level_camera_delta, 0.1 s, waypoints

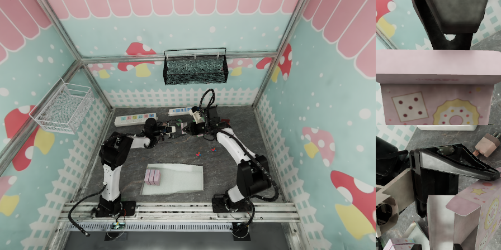R -26 701 496, -80 52 30, 60 62 51, 23. L -51 757 544, 99 -2 11, 10 59 -80, 65. Camera 922, -2 80 60, 100 2 0

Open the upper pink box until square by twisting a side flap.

R503487494502499501500 L500498500500499499496
